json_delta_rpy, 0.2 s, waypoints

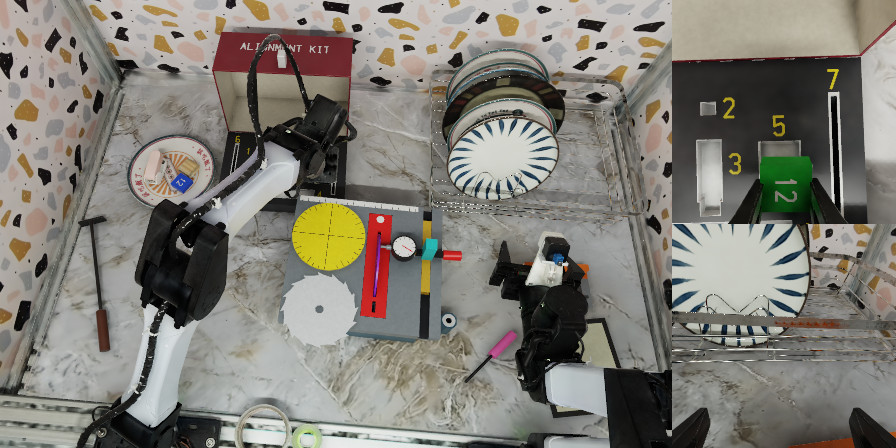R 351 -310 88, 96 -9 -26, -8 -100 5, 93. L 505 99 66, 47 0 -89, 0 -100 0, 31. Camera -7 22 887, 43 2 -90, 8 -100 1

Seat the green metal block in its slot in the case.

{"right": {"position": {"x": 0.1, "y": 0.1, "z": 0.2}, "rotation": {"roll": 0.1, "pitch": -0.1, "yaw": 0.0}}, "left": {"position": {"x": 0.1, "y": 5.7, "z": -11.1}, "rotation": {"roll": 0.5, "pitch": 4.4, "yaw": 0.5}, "grip": 0.00}}
